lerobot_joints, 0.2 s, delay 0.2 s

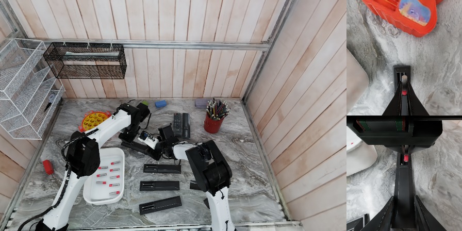R joints 30 123 70 5 -29 -29, 402 17 20, 27 72 -64, 94 -35 1, 40. L joints -29 144 130 -78 -17 -98, 445 118 39, 12 28 -95, 93 -36 2, 9. Camera -86 -97 879, 64 -1 -77, 2 -100 3
{"right_j1.pos": 29.8, "right_j2.pos": 122.7, "right_j3.pos": 70.2, "right_j4.pos": 4.9, "right_j5.pos": -28.9, "right_j6.pos": -28.9, "right_grip.pos": 43, "left_j1.pos": -28.8, "left_j2.pos": 144.0, "left_j3.pos": 130.5, "left_j4.pos": -78.2, "left_j5.pos": -17.2, "left_j6.pos": -98.2, "left_grip.pos": 10}

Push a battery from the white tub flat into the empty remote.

{"right_j1.pos": 29.8, "right_j2.pos": 122.7, "right_j3.pos": 70.2, "right_j4.pos": 4.9, "right_j5.pos": -28.9, "right_j6.pos": -28.9, "right_grip.pos": 30, "left_j1.pos": -28.6, "left_j2.pos": 145.2, "left_j3.pos": 131.1, "left_j4.pos": -78.6, "left_j5.pos": -16.9, "left_j6.pos": -98.2, "left_grip.pos": 0}
